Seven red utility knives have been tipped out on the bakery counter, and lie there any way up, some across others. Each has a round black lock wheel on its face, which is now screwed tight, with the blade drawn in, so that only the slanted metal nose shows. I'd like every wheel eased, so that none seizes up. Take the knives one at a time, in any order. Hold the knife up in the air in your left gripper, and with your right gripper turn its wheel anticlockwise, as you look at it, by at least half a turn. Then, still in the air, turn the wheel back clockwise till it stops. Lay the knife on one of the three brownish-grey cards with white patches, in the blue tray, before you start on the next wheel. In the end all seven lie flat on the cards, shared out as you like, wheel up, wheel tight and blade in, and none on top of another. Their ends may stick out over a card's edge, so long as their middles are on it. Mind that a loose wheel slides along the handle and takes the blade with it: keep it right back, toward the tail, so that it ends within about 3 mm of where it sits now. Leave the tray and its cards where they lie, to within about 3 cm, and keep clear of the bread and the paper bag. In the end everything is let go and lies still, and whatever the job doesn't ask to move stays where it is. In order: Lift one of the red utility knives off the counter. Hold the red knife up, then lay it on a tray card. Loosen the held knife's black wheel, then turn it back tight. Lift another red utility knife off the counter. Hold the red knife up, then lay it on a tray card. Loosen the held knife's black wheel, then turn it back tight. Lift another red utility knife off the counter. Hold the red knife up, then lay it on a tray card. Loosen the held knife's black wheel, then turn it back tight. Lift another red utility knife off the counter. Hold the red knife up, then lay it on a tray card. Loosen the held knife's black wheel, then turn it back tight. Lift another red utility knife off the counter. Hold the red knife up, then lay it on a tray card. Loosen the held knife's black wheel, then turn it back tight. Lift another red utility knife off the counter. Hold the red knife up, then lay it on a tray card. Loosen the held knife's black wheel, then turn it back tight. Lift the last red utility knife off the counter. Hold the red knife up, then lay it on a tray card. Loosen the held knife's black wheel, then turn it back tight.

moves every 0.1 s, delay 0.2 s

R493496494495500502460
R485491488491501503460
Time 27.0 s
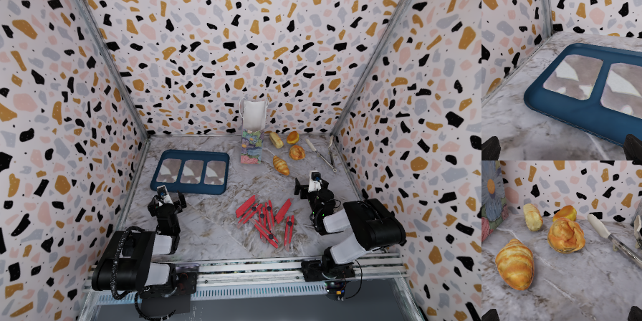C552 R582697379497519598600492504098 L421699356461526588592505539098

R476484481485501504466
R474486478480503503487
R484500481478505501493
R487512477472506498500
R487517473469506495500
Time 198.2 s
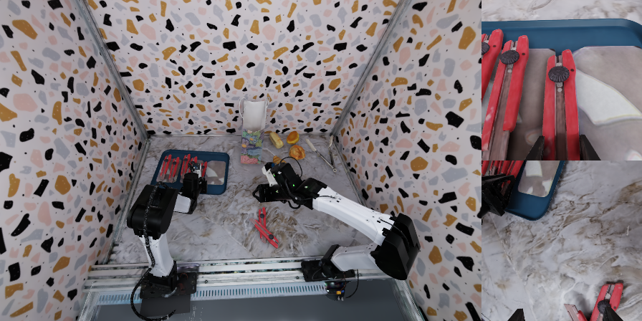C552 R524686346447576537584542533060 L454715390505550586600502493028

R526539459492495490500 L484485512509494501490
R532549449494493488500 L484488511508494501490
R535551445497492487500 L483490510508494501490
R533550451495493487500 L483489510507494501490
R534549453495493487500 L483491509507494501490
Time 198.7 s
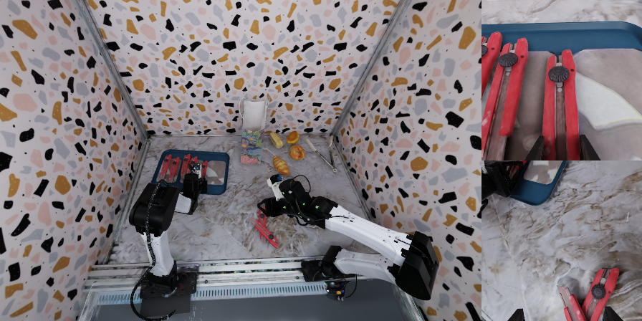C552 R528689337443571542581540542060 L454716391505548588600502493028

R535551454498492485500 L483492508506494501490
R534553457496492484500 L483492508506494501490
R535554456498491483500 L483493507505494501490
R534552463497493482500 L483494506505494501490
R536558460499492480500 L483495506505494501490
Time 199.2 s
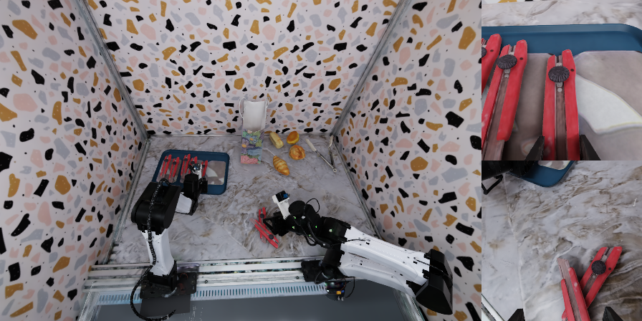C552 R532691327438563546576536554060 L454716392505546588600501493028

R537556462499492479500 L483496506505494501490
R538556466500493478500 L483496505504494501490
R538556472498494477500 L482496505504494501490
R538559476498495475500 L482497504503494501490
R538559479497495474500 L482497504503494501490
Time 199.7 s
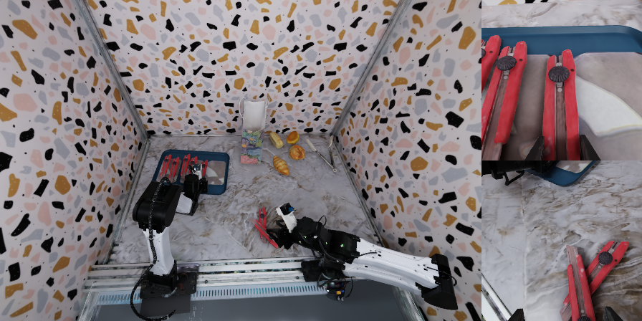C552 R534693318432556548570528566060 L454716392505545589600501493028

R536558479497495474500 L482497504503494502490
R536557480498495474500 L482497504503494502490
R536557480498495474500 L482498503503494502490
R537556481499495474500 L482498503502494501490
R536555486498497475500 L484498503502494501490
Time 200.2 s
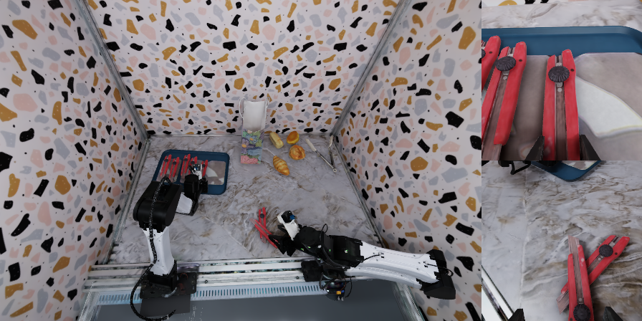C552 R536696314432555548567521571060 L454717392506544590600501493028

R535553489496498476500 L487498502502495501490
R534553492495500476500 L492498501501496501490
R533551491495499477500 L496498500
R532551491494499477500 L498498500
R532551490494499477500 L500498500
